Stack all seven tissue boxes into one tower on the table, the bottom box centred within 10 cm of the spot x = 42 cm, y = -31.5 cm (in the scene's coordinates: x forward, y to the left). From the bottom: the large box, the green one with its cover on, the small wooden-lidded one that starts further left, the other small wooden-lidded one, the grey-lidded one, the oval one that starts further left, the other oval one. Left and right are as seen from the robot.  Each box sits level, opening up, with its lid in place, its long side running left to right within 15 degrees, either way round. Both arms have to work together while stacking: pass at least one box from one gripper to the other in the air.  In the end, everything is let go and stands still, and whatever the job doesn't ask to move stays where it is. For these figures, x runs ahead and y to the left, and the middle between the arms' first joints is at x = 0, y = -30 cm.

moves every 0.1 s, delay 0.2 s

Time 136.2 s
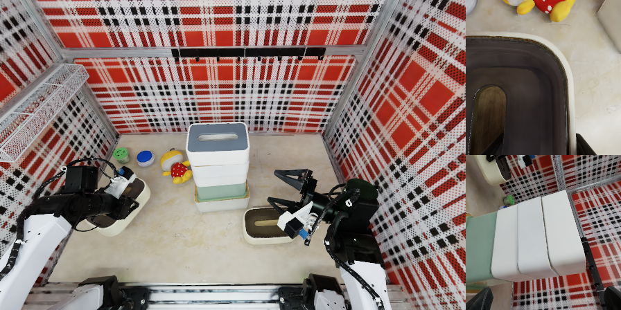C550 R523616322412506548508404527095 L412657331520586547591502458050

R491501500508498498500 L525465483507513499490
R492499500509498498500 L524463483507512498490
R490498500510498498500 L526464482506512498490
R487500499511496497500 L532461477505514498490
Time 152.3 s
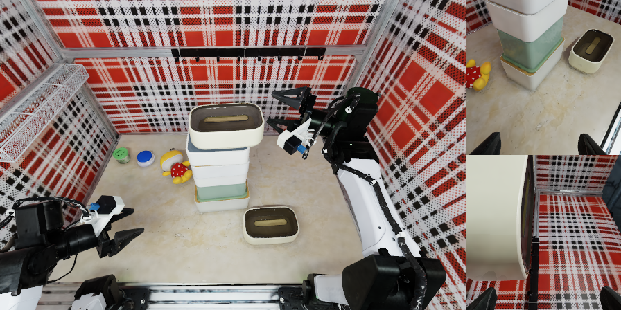C550 R521582361409497541501400494088 L434633306568550554562500421062

R492513506495503500500
R492512505495502500500
R490511503496501500500
R492509502496501500500
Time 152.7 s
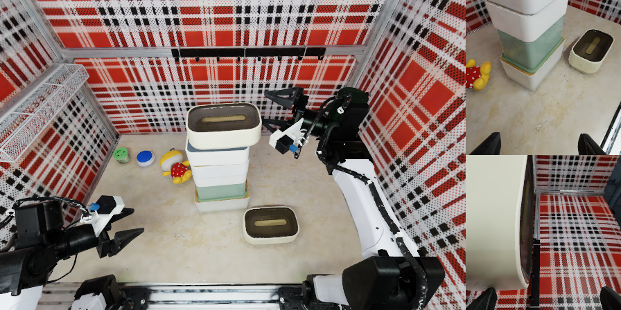C550 R517583361409497542501400496088 L434633306568550554562500421062

R493509502497501500500
R493509502497501500500
R492508501497501500500
R491507501
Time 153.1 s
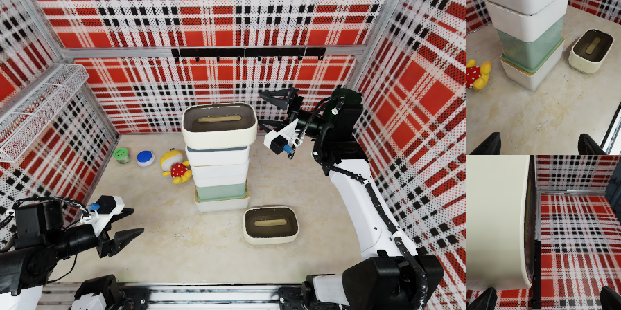C550 R515583362410497543501400497088 L434633306568550554562500421062

R494506501
R497506501
R499506501
R500506501
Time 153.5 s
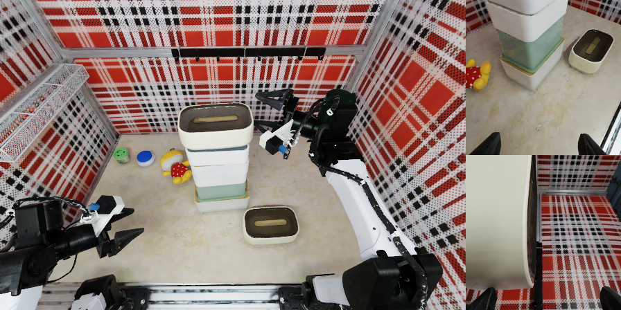C550 R512584362410498543501400497088 L434633306568550554562500421062

R500506501
R500505500
R500504500
R500502499
hold
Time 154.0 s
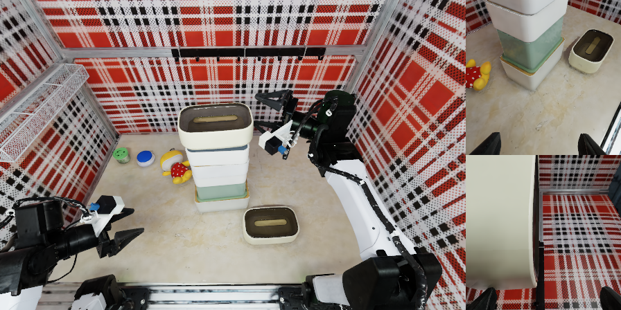C550 R512585362410498543501400498088 L434633306568550554562500421062

hold
hold
hold
hold
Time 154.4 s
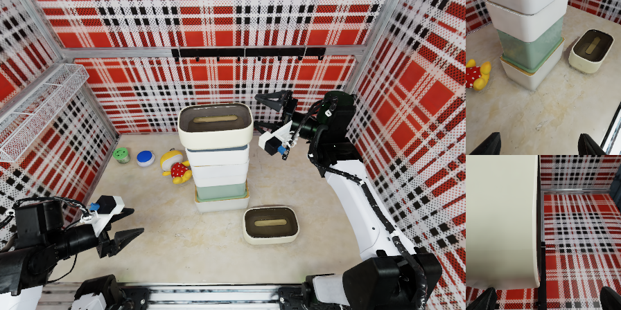C550 R512585362410499543501400499088 L434633306568550554562500421062

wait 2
R508500501 L504501500
R516500502 L509502501500502501500
R527500503 L518505502499503501500
R537500504 L523509506498503502500
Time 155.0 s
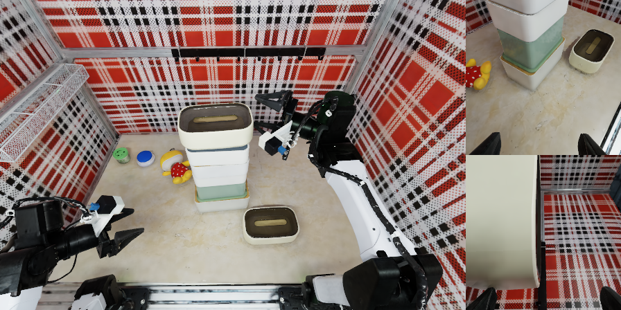C550 R513585362410499543501400499088 L434632305568550554562501421062

R530502492 L527514509497501502500
R520504481500499499500 L528514514498499502500
R510504473 L532514518498498503500
R508500471502499499500 L535513520498497503500
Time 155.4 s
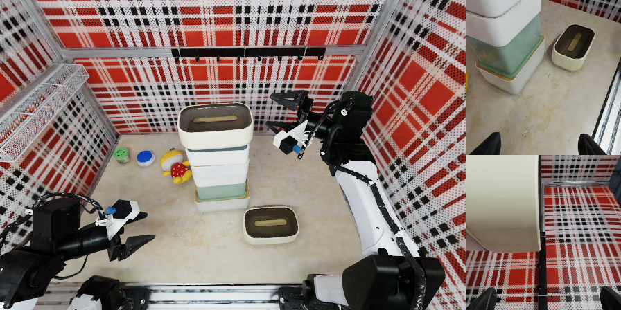C550 R523586362411499546501400500088 L444634302573553543551500414062

R508500477 L532513521499496503500
R508504482501501499500 L533514520500496503500
R507507484499502499500 L535513518501498502500
R507508483499503499500 L540513517501501502500
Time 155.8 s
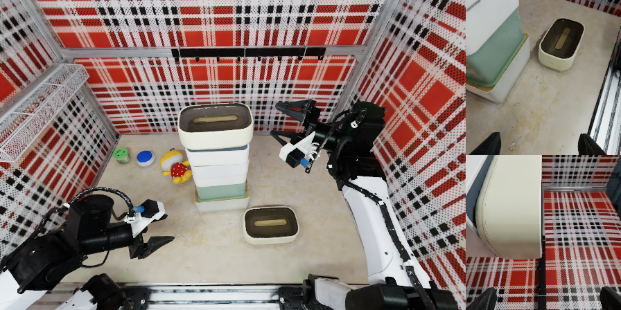C550 R524586352411499545501400498088 L456639304573558536545499411062

R506505488 L529510514
R507504488500502499507 L530508513501500500500
R508505489500503499507 L535506511502502500500
R508508486499503499500 L544507510502505500500
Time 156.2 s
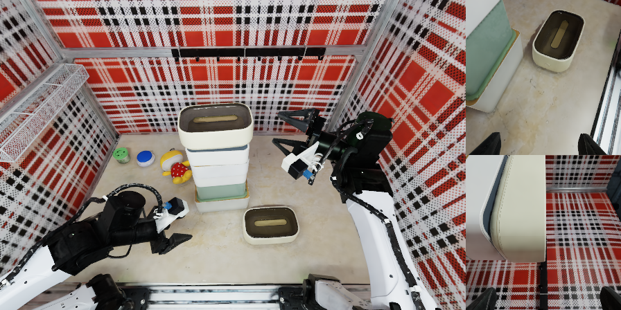C550 R525587347412499547500400499090 L466644306571563532542498409062

R506505489 L534502510503503499500
R505502495 L534500511503503499500
R504503501 L537496510504503498500
R504505504 L547499510503506499500
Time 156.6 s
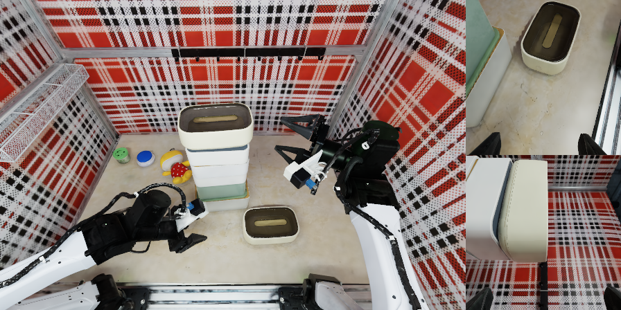C550 R526587342413499549500400498095 L476650307569567526537498407062

R504505504 L536501509503504499500
R504504504 L535502509503504499500
R503504504 L538501508503504499500
R502503503 L547503509503506500500
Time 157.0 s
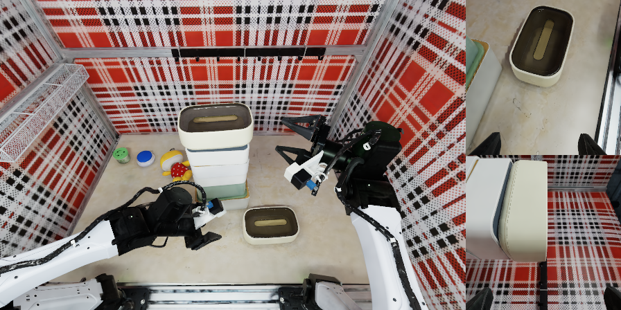C550 R527588342413500549499400498095 L486652309569569521532498405062

R501502502 L536503507503505499500
L535504507503505500500
L538503506503506500500
L548505506503508501500
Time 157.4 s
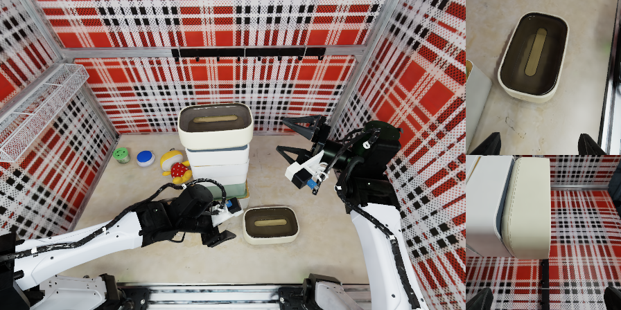C550 R527589342413500549499400499095 L497654311569571517527497404062

L535507504503506501500
L533509503502507502500
L535509503502507502500
L543509503502508502500
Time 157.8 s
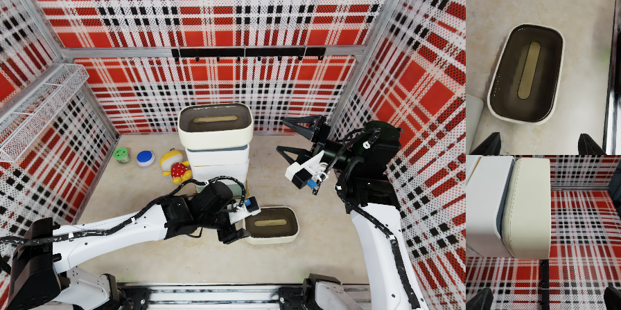C550 R527589342413500549499400499095 L509656312568572513522498402062

L532513499501507503500
L524517497500507504500
L519517498500507504500
L520515498500507504500
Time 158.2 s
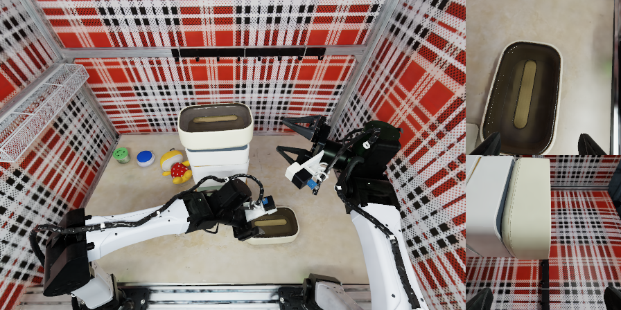C550 R527589342413500549499400499095 L520658314568573511517499401062

L518516496500507504500
L515516495500506504500
L512514495500506503500
L511514495500505503500
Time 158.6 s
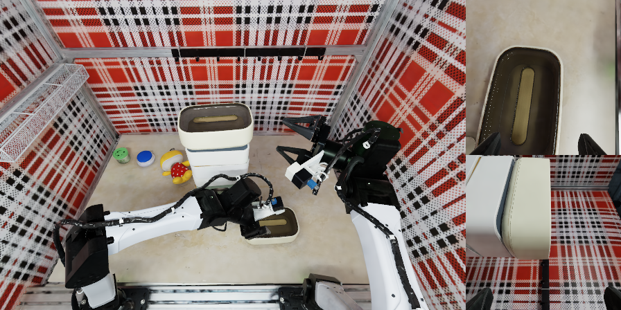C550 R527589342413500549499400499095 L526660315566575509513500401062

L510513496499505502500
L511513495499505502500
L511513495499505502500
L508512495500504502500
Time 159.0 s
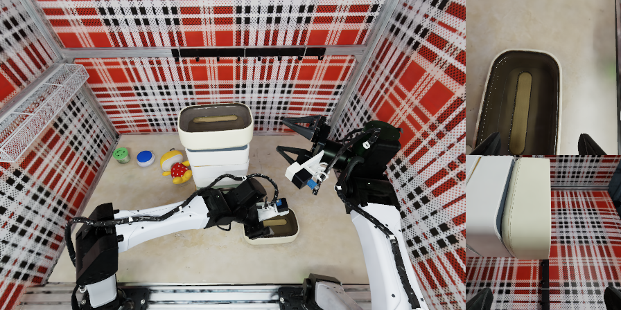C550 R527589342413500549499400499095 L528662315565575507511500401062

L506511495500504502500
L504510494500503502500
L504509495500503502500
L503509495500503502500
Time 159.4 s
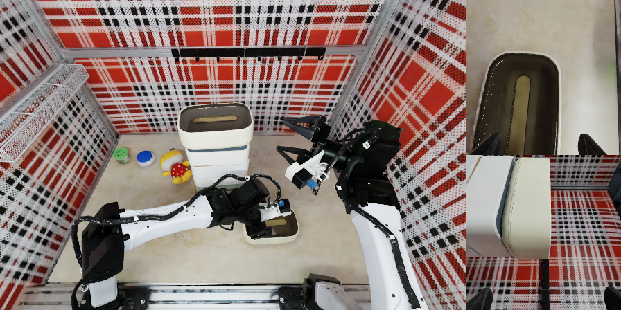C550 R527589342413500549499400499095 L530662315565576506510500400062

L503509496500503501500
L502509497
L502506498
L501503498
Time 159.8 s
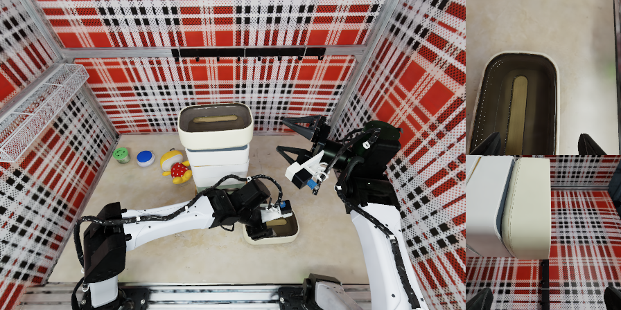C550 R527589342413500549499400499095 L530664315564576505508500400062

hold
hold
hold
hold
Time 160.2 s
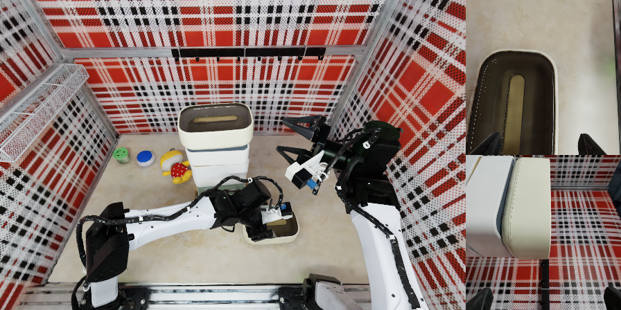C550 R527589342413500549499400499095 L530665314564577504507500400062

hold
hold
hold
L499502500
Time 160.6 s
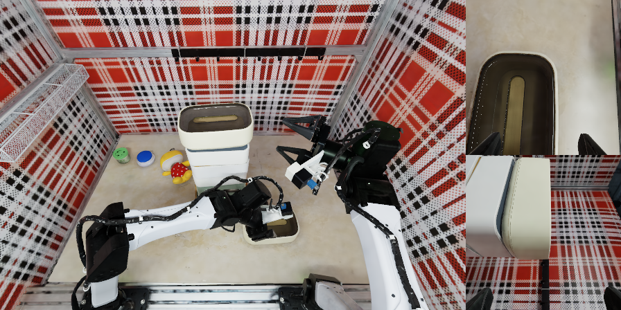C550 R527589342413500549499400499095 L531664314565576504507500400062

hold
hold
hold
L502508501
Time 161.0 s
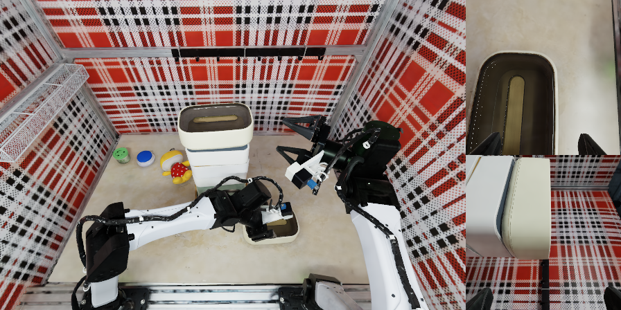C550 R527589342413500549499400499095 L531665314565576504507500400062

L504516501
L508529501
L511537502499501501500
L511536502
L513529502
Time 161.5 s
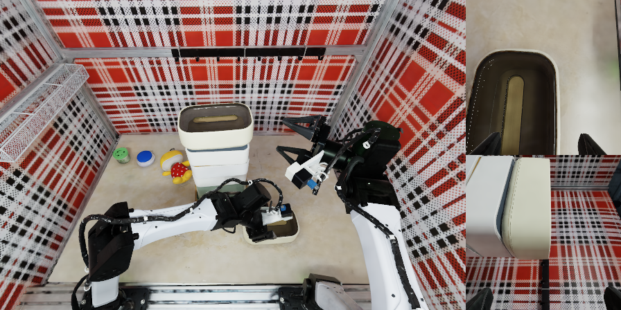C550 R527589342413500549499400499095 L532669314565576504507500400062

L513519501
L513512500
L512510500
L511508502
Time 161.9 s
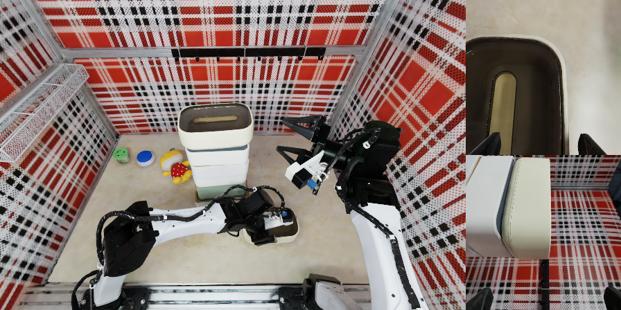C550 R527589342413500549499400499095 L534679315563577503506499400062

L511508503
L511507503
L512504503
L513501503
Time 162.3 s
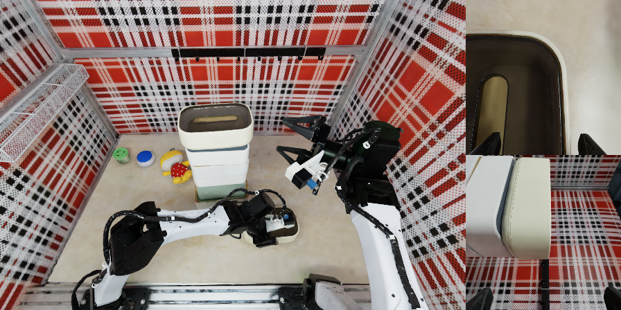C550 R527589342413500549499400499095 L536684314563578502505499400062

L513499504502499497500
L511497504502499498500
L509496504
L507495505
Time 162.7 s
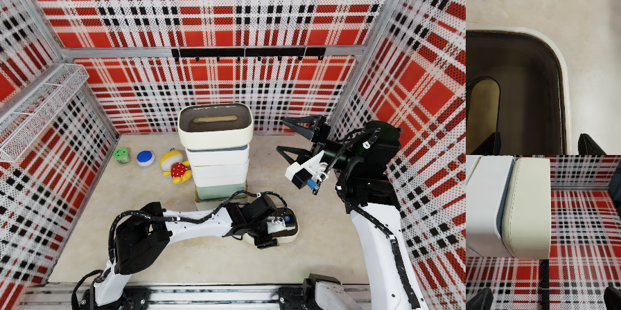C550 R527589342413500549499400499095 L537686314563578502505499400062

L507495505
L506496505
L505497504
L502499502
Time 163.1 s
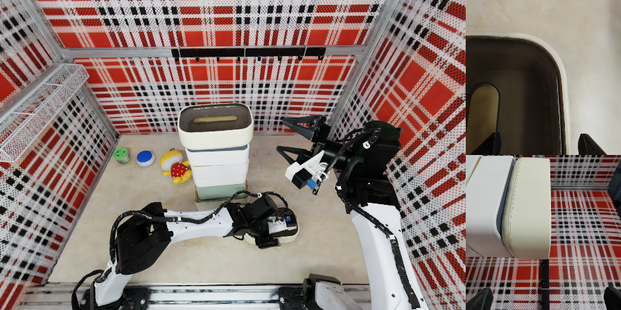C550 R527589342413500549499400499095 L538686314564577502504499400062

L500501501
hold
hold
hold
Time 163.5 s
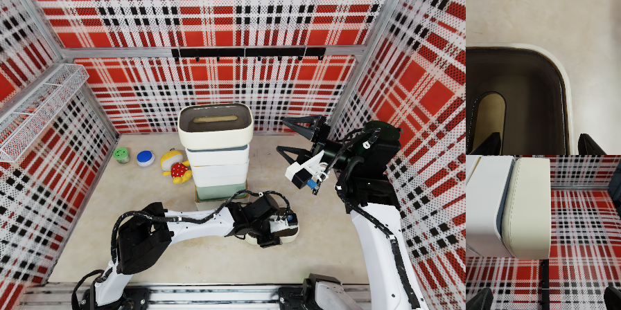C550 R527589342413500549499400499095 L539685315564577504505501400062

L499501500499500500460
L499501500499500500460
L499501500499500500460
L499501500499500500460
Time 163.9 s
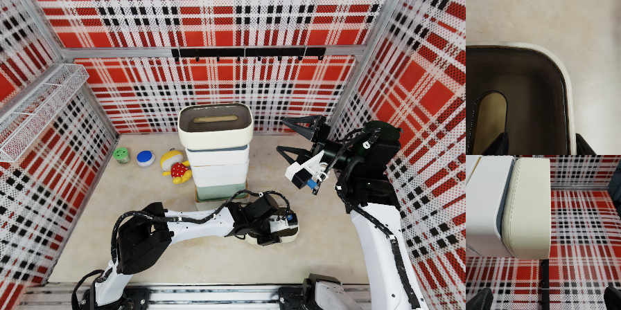C550 R527589342413500549499400499095 L539685315564577504506500400050

L499493500499500500460
L499485500
L499473499
L500461500
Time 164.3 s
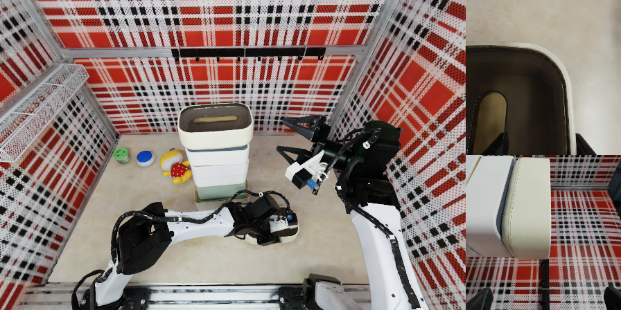C550 R527589342413500549499400499095 L539685315564577504506500400050

L498451492
L496441485501502495490
L494436480501502494490
L490429478502503492490
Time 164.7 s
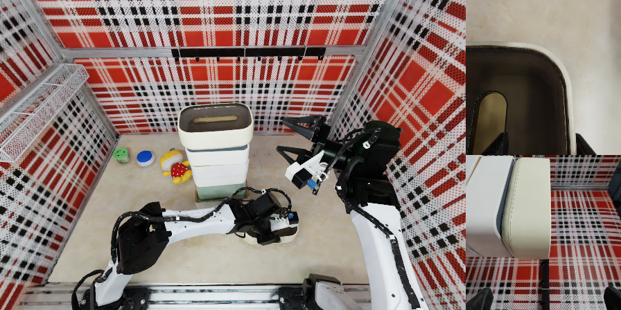C550 R527589342413500549499400499095 L538682314560580502507497400050

L484430478503503492490
L478435479503502493490
L481452484502502495490
L479457486502502496490
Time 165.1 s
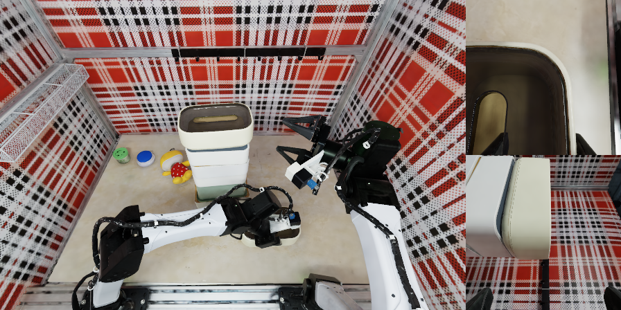C550 R527589342413500549499400499095 L535668308562579501504497400050

L475458487502501497490
L469453486502502497490
L476455489502502496490
L476451491503502495490
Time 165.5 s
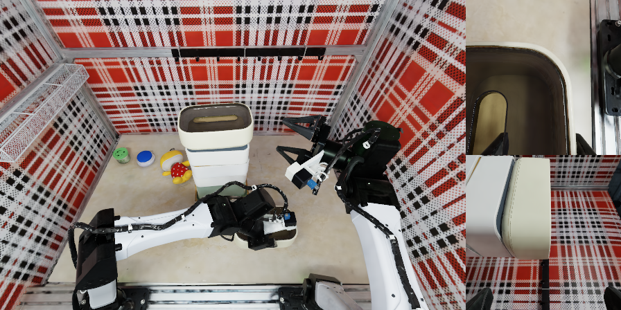C550 R527589342413500549499400499095 L529660304561579500504497400050

L473453492502502496490
L468451492502502496490
L475455493503502495490
L475450495503503494490
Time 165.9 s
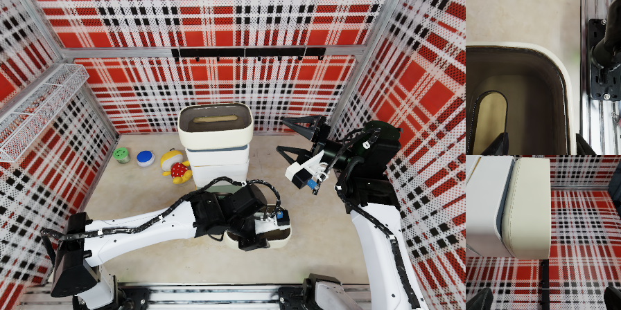C550 R527589342413500549499400499095 L522651301561579500504497400050

L474449499503503495490
L470445500503503495490
L477449501504502494490
R501504495 L476445500504503493490
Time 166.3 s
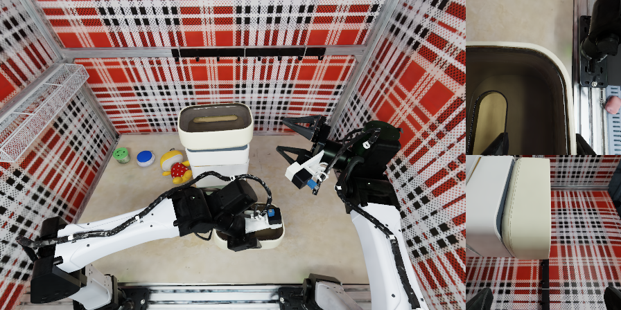C550 R527589342413500549499400499095 L515643300560580499503496400050

R502508489 L476443499504503494490
R503512484499501501500 L473440501503503494490
R502511485 L477449500503503494490
R502515477 L476449499503503495490
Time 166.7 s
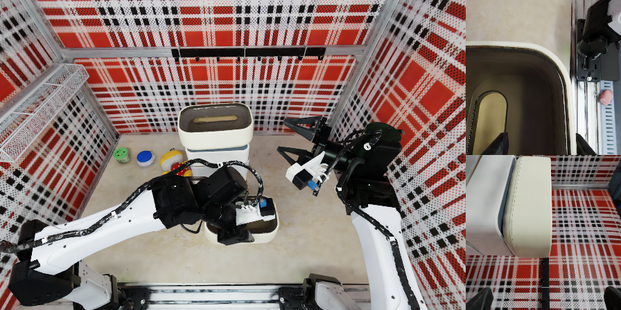C550 R528590341414500551499400499095 L509631301561580500504497400050

R503520470499498500500 L475449499503504496490
R503527464498497500500 L475444500503504496490
R499527460499496500500 L478450503503503496490
R494530459498496500500 L480462502501504499490
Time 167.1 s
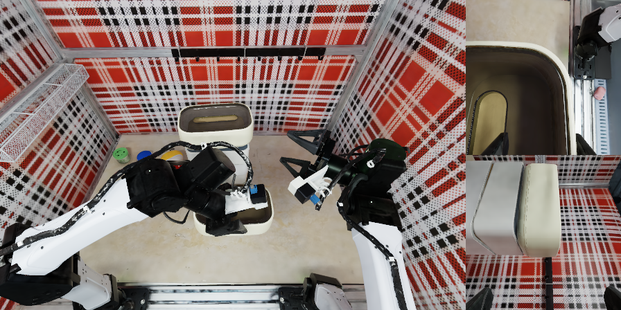C550 R530594333415500552500400499095 L504615302564577501504499400050

R493532461498497500500 L481472500500504501490
R487532464498497500500 L485483498500504502490
R482533468497498500500 L487490496500504501490
R483528476497498501500 L490494494500504500490
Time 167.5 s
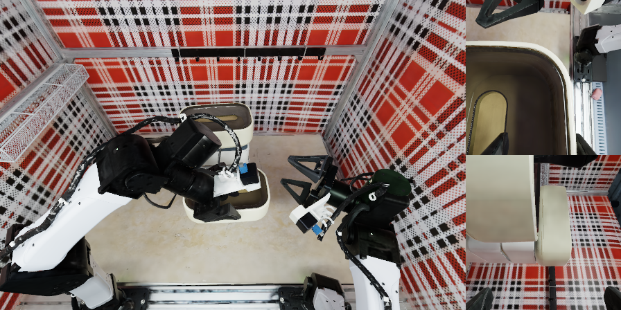C550 R529600322414499551499400497095 L501606304564576502504500400050

R479521489496499501500 L494493497501503498490
R477514499496501501500 L497491499502503497490
R482510504496502501500 L498490500502503496490
R486509507496506501500 L498490500502502496490
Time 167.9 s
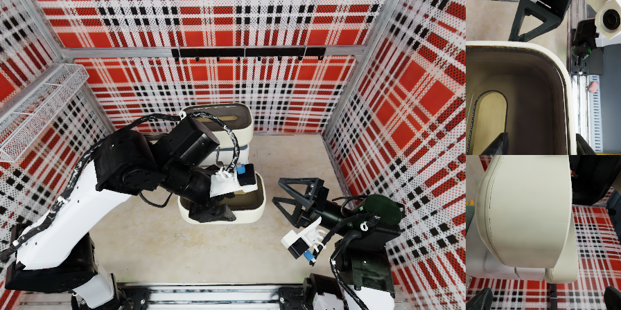C550 R522606313412498547499400495095 L498606303561579500503498400050

R489509509496507500500 L499492499502501497490
R485509506496505500500 L499493498501501497490
R490509506496505500500 L499494499
R491507505498504500500 L502493498502501497490
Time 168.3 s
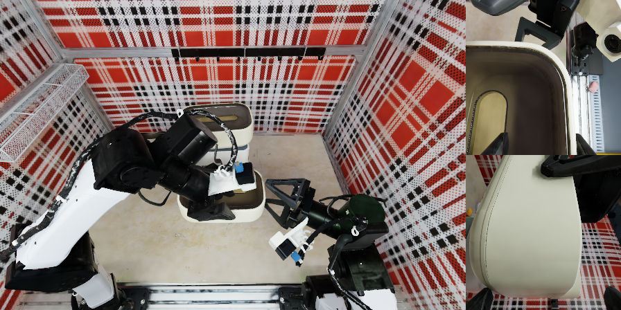C550 R516606313411498546500400496095 L498606303562578499501498400050

R492507504498503500500 L505494498502502497490
R491507504 L504496499501501497490
R492507505498503500500 L501498499
R492507505
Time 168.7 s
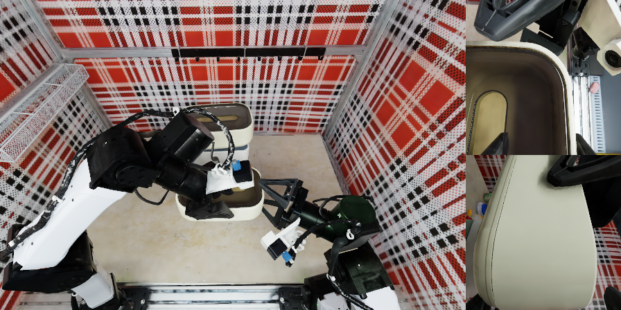C550 R513606313412498548500400497095 L498604304564577500501499400050

R492506505 L498501498
R495505505 L497503498
R498505505 L498503499
R500504504 L498503500
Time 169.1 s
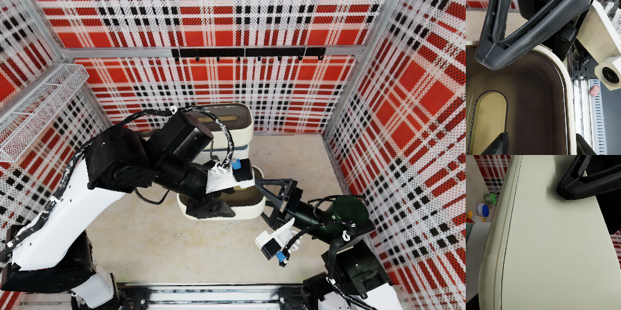C550 R510607313413499548500400498095 L498603304565576500501500400050

R499504502 L499502500
R499504502 L499502500
R499504501 L499502500
R498504501 L499502500
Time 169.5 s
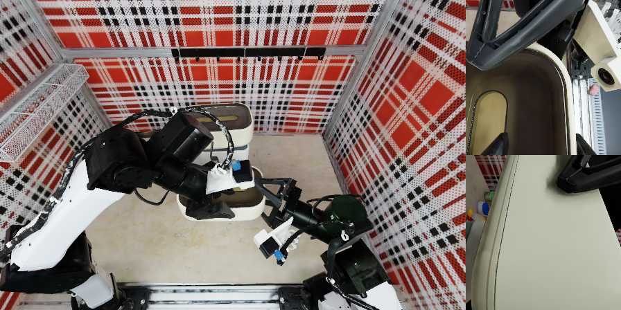C550 R510607314413499550500400499095 L498604304565576500500500400050

R499503500 L499502500
L499502500
hold
hold
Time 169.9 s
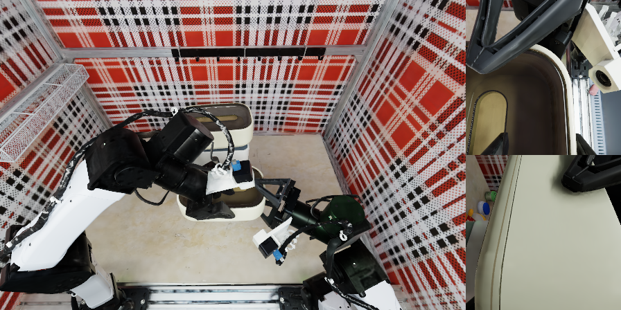C550 R510608314413499550500400499095 L498604303565576500500499400050

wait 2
R500501500500499500471
R500501500500499500471
R500500500500499500484
R500498499
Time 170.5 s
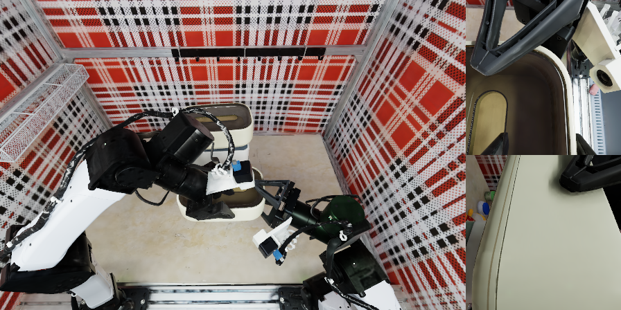C550 R510608314413499550500400499076 L498604304564576500501500400050

R499498499
hold
R500498499501500500506
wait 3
L500500500500500501514
L500500500500500500514
L499500500500500500513
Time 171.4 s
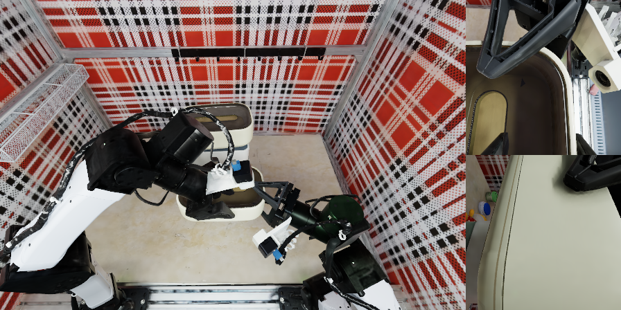C550 R509608314413499550500400499070 L498604304564576500501500400050

R500497499
R500496500 L500502501
R500496500 L501503501
R501496500 L494496501499500498500
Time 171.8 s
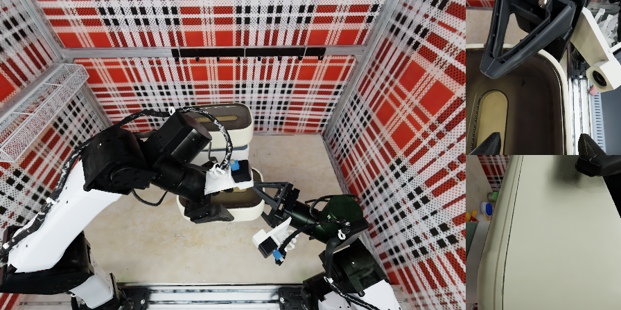C550 R509609314413501550500400500070 L497603303565576501501500400062

R501496500 L488488501499500495500
R500496500 L479478499500501490500
R500496500 L472468500500501486500
R500496500 L479473499501502488500
R500496500 L488478499501503490500
